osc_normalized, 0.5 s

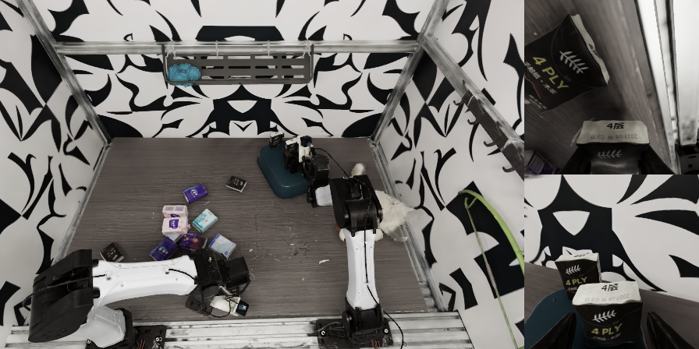R 601 -190 97, 93 36 -8, 36 -93 -3, 62. L 94 101 42, 7 15 -99, -92 38 -1, 37. Camera -117 -31 879, 61 -4 -79, -4 -100 2

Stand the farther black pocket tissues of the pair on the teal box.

[-0.138, -0.044, 0.074, -0.003, 0.028, -0.012, -0.42, 0.245, -0.143, 0.215, -0.144, -0.055, 0.098, 0.29]
